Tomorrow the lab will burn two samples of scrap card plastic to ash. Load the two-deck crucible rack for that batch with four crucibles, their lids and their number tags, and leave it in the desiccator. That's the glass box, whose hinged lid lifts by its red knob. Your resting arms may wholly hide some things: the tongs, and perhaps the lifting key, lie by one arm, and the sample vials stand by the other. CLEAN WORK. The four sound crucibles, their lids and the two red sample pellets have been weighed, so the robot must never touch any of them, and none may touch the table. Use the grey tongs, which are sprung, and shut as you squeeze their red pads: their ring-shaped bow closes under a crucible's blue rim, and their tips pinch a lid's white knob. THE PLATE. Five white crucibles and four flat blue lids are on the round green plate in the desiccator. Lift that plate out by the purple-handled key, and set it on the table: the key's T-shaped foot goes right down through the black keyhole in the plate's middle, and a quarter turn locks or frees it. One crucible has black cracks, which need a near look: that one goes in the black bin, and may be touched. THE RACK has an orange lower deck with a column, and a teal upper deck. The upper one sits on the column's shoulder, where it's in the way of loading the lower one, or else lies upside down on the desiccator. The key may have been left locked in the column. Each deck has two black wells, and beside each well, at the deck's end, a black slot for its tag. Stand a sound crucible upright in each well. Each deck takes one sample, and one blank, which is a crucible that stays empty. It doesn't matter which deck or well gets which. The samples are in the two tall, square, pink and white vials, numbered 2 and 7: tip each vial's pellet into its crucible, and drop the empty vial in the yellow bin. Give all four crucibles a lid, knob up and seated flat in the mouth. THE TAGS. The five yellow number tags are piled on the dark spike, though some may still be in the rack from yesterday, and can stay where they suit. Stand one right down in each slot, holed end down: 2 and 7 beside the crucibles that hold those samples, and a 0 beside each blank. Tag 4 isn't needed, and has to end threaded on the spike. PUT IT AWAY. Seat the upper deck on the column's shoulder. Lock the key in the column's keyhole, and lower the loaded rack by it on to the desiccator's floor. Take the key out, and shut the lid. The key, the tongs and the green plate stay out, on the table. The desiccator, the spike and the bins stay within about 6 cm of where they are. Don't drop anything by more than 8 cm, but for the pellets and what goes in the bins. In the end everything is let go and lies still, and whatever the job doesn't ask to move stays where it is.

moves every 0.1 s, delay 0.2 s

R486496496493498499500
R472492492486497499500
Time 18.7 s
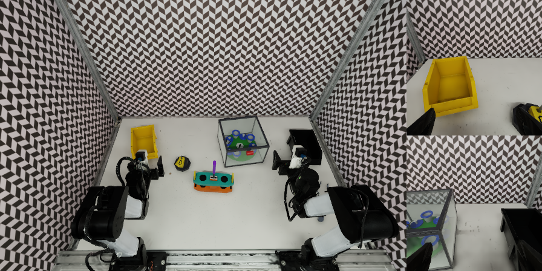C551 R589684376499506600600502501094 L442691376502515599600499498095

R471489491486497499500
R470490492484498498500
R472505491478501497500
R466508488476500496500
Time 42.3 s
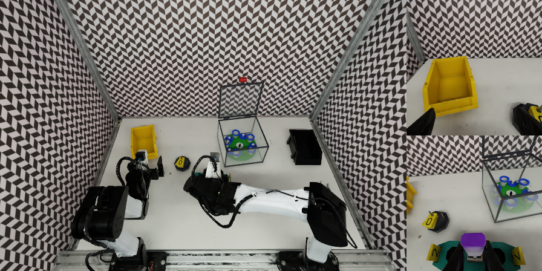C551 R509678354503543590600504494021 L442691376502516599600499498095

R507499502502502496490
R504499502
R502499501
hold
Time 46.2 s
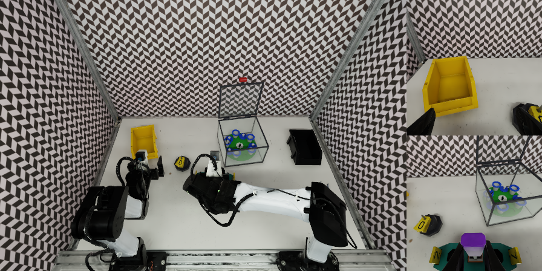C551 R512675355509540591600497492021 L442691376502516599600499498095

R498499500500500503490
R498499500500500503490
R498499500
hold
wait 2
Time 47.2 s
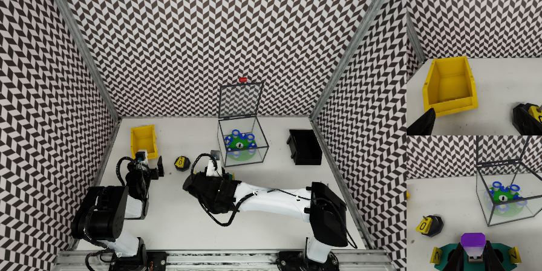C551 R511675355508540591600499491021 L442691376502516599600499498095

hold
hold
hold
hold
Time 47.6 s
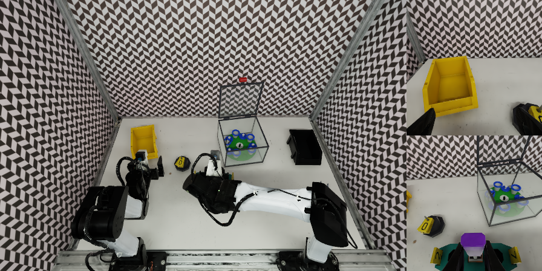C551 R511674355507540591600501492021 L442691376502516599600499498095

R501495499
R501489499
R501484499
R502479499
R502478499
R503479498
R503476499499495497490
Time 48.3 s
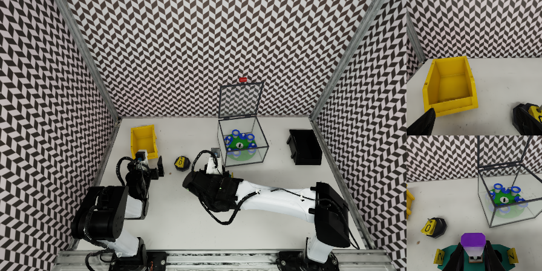C551 R511670355507541591600502492021 L442691376502516599600499498095

R505474499499489495490
R507472502499481493490
R506472505500476492490
R507478511500473491490
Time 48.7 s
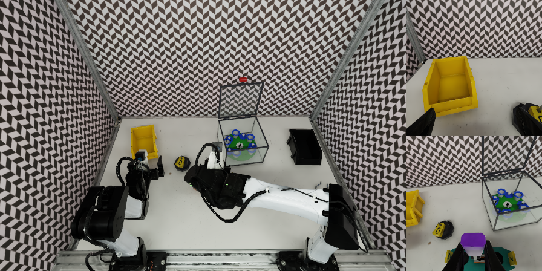C551 R510660354499540592600507498021 L442691376502516599600499498095

R503482514500470490490
R502487517500468489490
R502489518500466489490
R504493521501465490490
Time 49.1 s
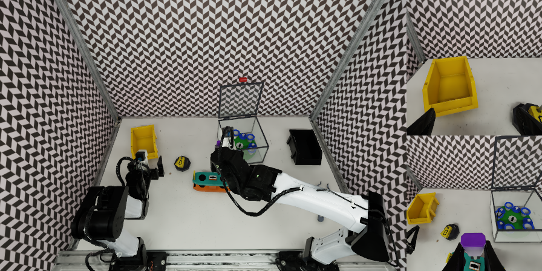C551 R515648359480539590598508519021 L442691376502516599600499498095

R505495523500464491490
R505499525500464492490
R504500525500465494490
R498500518500469495490
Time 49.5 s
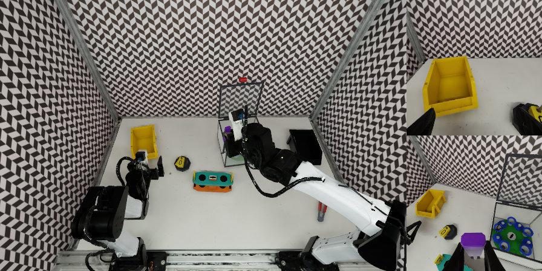C551 R523642369459539582590504543021 L442691376502516599600499498095

R497509519499470495490
R500519522498472494490
R504523526497472495490
R509527529497474495490
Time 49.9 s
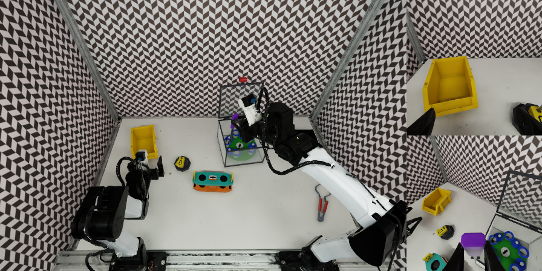C551 R529637379442537573579501562021 L442691376502516599600499498095

R509528527498475496490
R508530525498475497490
R503527516498479498490
R504532515497481498490
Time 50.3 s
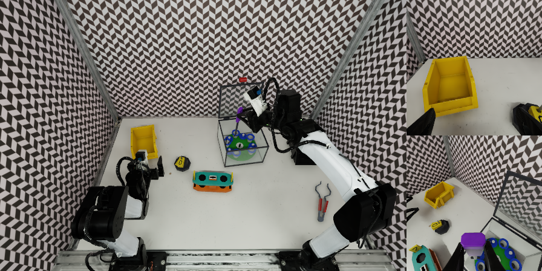C551 R536641390431539561566500575021 L442691376502516599600499498095

R505536515497482498490
R508541520497482499490
R507539516496486499490
R507545512496488499490
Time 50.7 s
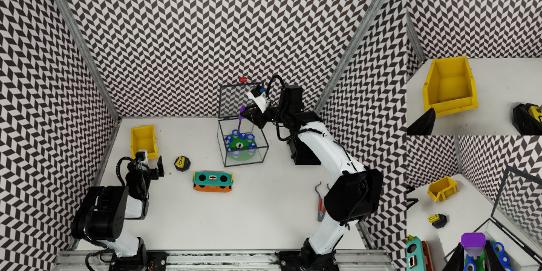C551 R540646397424539551555498583021 L442691376502516599600499498095

R504547508497488499490
R504549510497488500490
R501546509497489500490
R502545508497492500490
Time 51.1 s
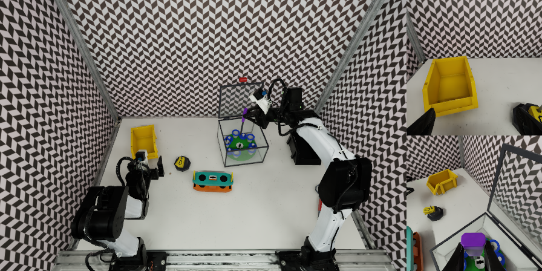C551 R544656403421541545549498587021 L442691376502516599600499498095

R500538504498493501490
R498534502499493501490
R498538500497494501490
R499542499495495501490
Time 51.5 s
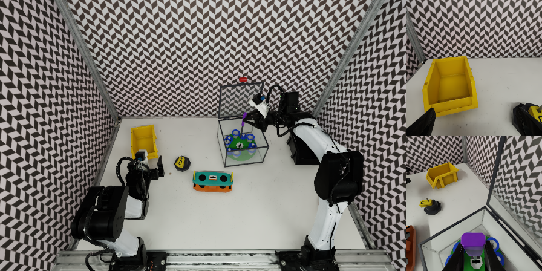C551 R545664405419541542545497589021 L442691376502516599600499498095

R500542498494495501490
R500538498494495501490
R500535498495496501490
R499535497494496500490
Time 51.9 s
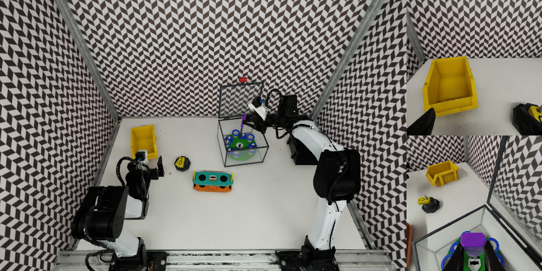C551 R546668406418540541543496590021 L442691376502516599600499498095

R499536497494496500490
R499534497494496500490
R499532496493496501490
R499531495493496501490
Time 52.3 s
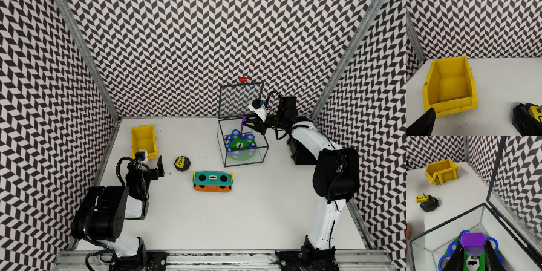C551 R546670407418540541542495590021 L442691376502516599600499498095

R499530495493496501490
R499530495493496500490
R499530495493497500490
R500527495493497500490
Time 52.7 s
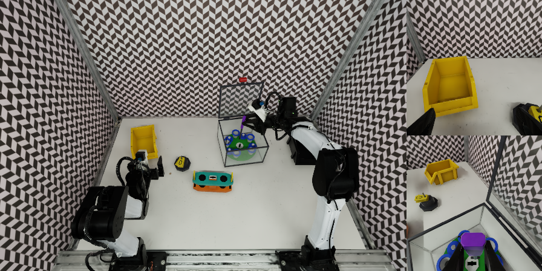C551 R546671407417539540542495591021 L442691376502516599600499498095

R500517495494498500490
R500505497
R499497498
R499495500
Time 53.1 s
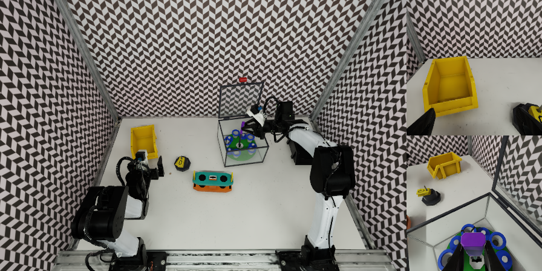C551 R546679406416542536540501592021 L442691376502516599600499498095

R499495501
R499495501
R499494502
R499494502
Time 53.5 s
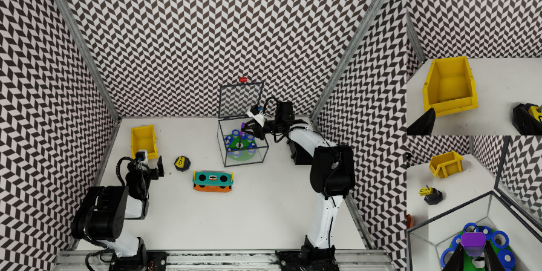C551 R546680405416542534539502592021 L442691376502516599600499498095

R499495502
R500496501
hold
hold
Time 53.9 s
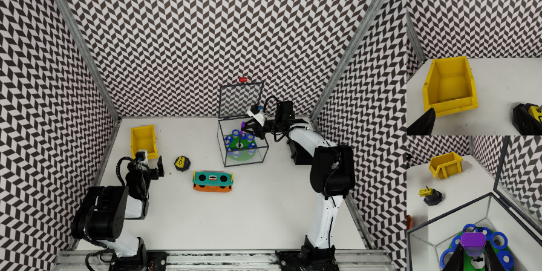C551 R546679406416542535539502592021 L442691376502516599600499498095

hold
R502501501
R503503502501501501490
R505505503
R506507504
R506508502
R504509501
R502510500
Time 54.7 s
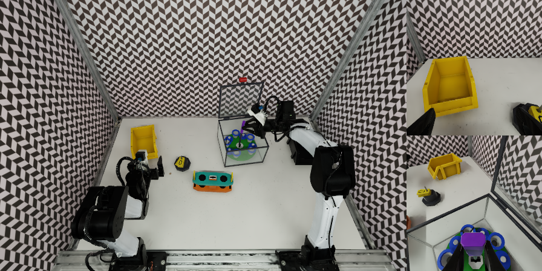C551 R547678406416541536539500592021 L442691376502516599600499498095

R501510500
R501510499
R501510499
R501511499
R501510499
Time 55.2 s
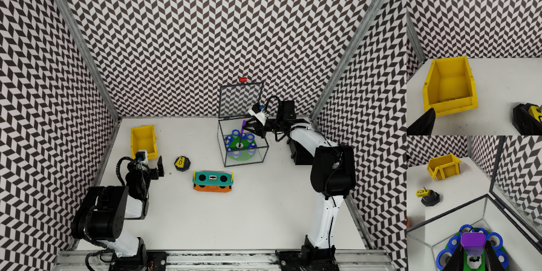C551 R547678407416540537540499592021 L442691376502516599600499498095

R501508500
R501504500
hold
hold
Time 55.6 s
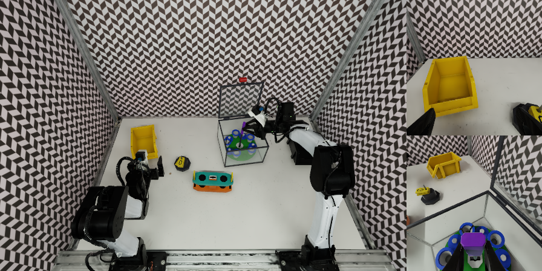C551 R547680407416541536540501592021 L442691376502516599600499498095

hold
R500501499
R500503499499499501490
R500503499
R500502499
R500502500
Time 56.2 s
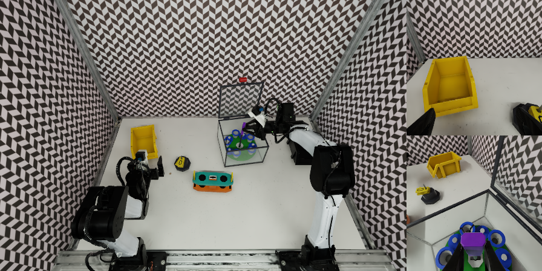C551 R547681406416541536539501592021 L442691376502516599600499498095

R500502500
R500503500
R500503500
R501504500
R502504499
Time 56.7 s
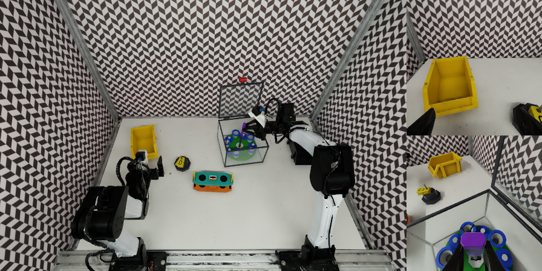C551 R547681406415540535539502592021 L442691376502516599600499498095

R503504499
R502503499
R499502500
R497502501
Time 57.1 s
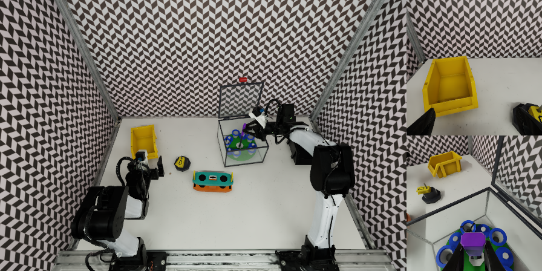C551 R548682406415540535539502592021 L442691376502516599600499498095

R496503501
R496503501
R498504500
R500504499
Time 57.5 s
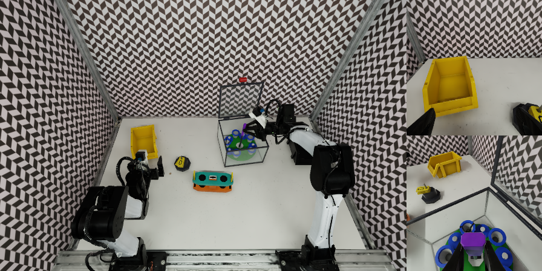C551 R548682406415540535539502592021 L442691376502516599600499498095

R500503499
R499502499
R499502499
R499502499
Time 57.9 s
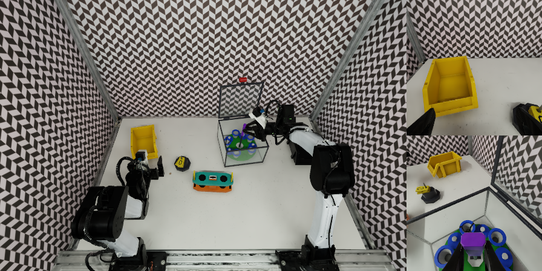C551 R548683406415540535539501592021 L442691376502516599600499498095

R499502499
R499502499
R499502499
R500502500
R501502500
R501502500
R500502500
R500502500
R501502500
R501502500
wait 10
R499495501
R498488502
R498488502
R499489502
R498490502
R498490502503499501490
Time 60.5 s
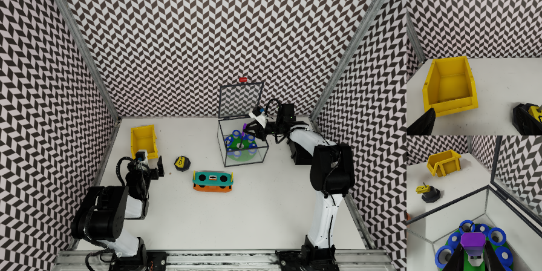C551 R548683406416542535540503592021 L442691376502516599600499498095

R498490502503499501490
R498490502503499501490
R497490502503499501490
R497490502503499501490
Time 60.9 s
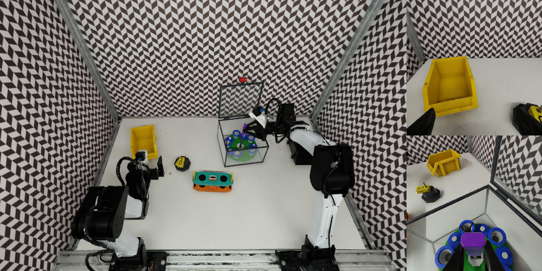C551 R548683406416542535540504592021 L442691376502516599600499498095

R498491502503499501490
R498491502504499501490
R498493502503499501490
R498494501503499501490
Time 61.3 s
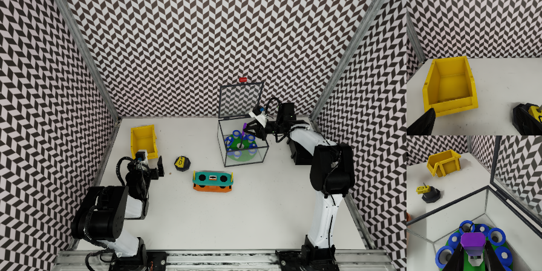C551 R548682406416542535540504592021 L442691376502516599600499498095

R498494501503499501490
R498495501
R498496500
R498497499
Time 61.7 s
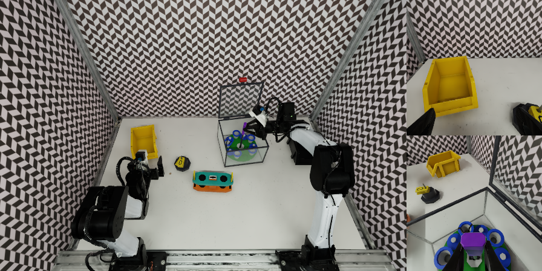C551 R548681407416542536540502592021 L442691376502516599600499498095

R498497499
R499498499
hold
hold
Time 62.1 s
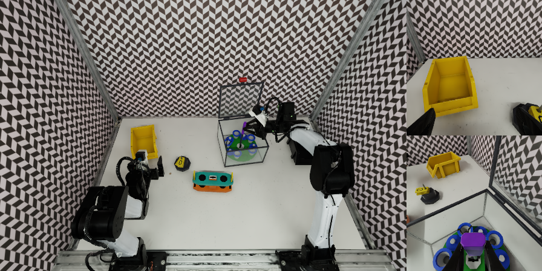C551 R548681407416541536540501592021 L442691376502516599600499498095

hold
R501500497
R501501494500499499490
R501501494
R501501494
R501502494
R501502494
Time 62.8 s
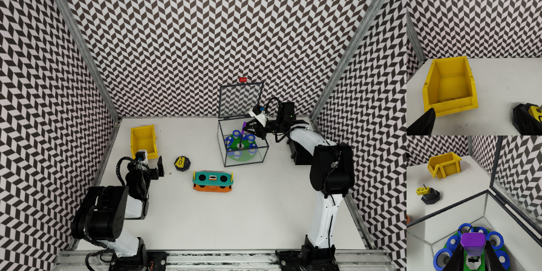C551 R548681407416540535539501592021 L442691376502516599600499498095

R501501495
R501500496
R501498497
R501498498
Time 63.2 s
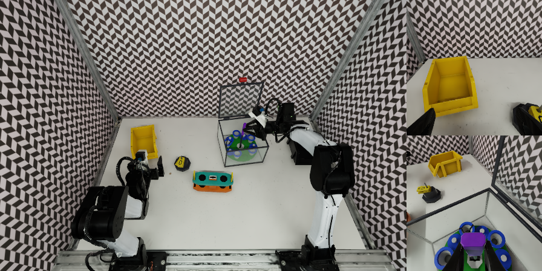C551 R548681406416541534538501592021 L442691376502516599600499498095

hold
hold
hold
hold
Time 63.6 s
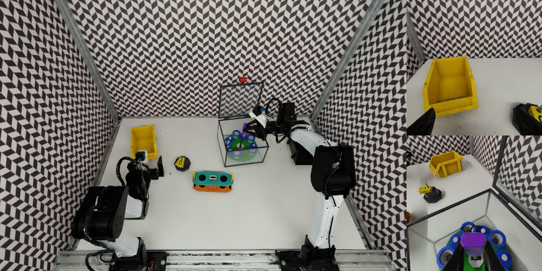C551 R548681405416541534538501592021 L442691376502516599600499498095

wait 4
R501503501
R501504501
R501505501
R501505502
R501505502
R501504503
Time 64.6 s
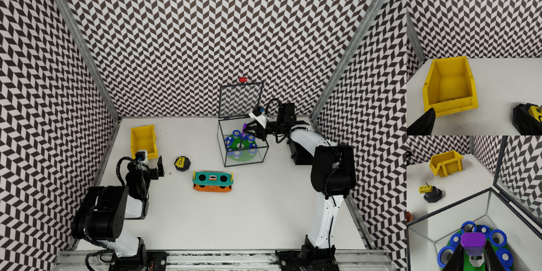C551 R548681405416541534538502592021 L442691376502516599600499498095

R501505503
R501505503
R502506502
R503506501
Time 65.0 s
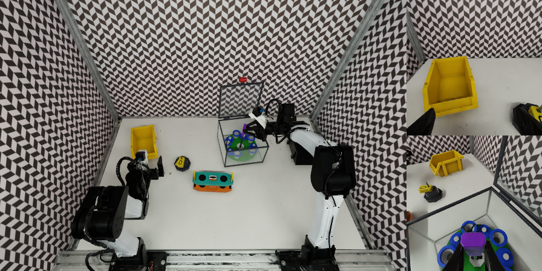C551 R548682405416541534538502592021 L442691376502516599600499498095

R503506502
R503505502
R500505502
R498505503
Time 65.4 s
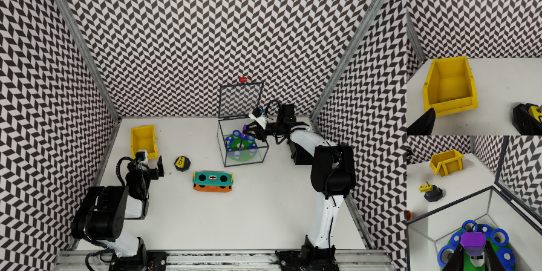C551 R548682404415541534538502593021 L442691376502516599600499498095

R497506503
R498506504
R501507504
R502508503
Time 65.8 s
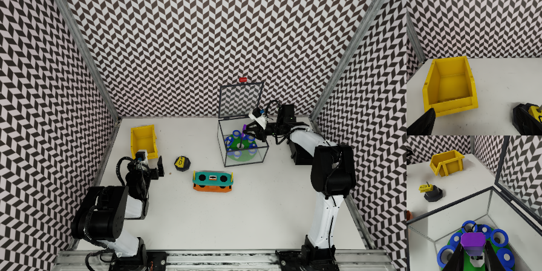C551 R548682405415541534538501593021 L442691376502516599600499498095

R502508502
R502507503
R502507503
R502507503
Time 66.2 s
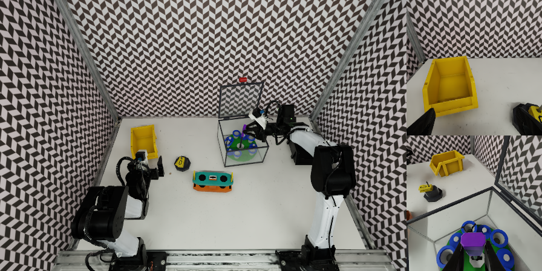C551 R548682405415540534537501593021 L442691376502516599600499498095

R502507503
R502507502
R502507502
R501507502
R501507502
R500507502
R501507502
R501506501
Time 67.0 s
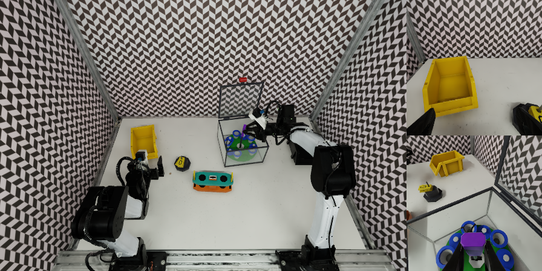C551 R548682405415540534537500593021 L442691376502516599600499498095

R501506501
R500506501
R500503499
R500497499
R500495499
R500495498
